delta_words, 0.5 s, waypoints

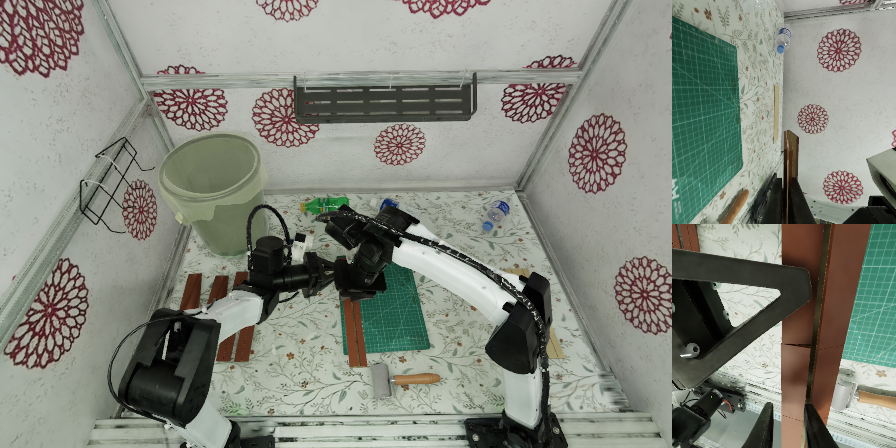R 14 683 366, -28 96 -2, 96 28 8, 23. L -4 702 444, 91 25 32, 26 -97 2, 4. Camera 878, -1 77 64, 100 2 0

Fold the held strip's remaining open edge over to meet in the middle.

R right 5 down 2 tipright 1 close 1 L close 4
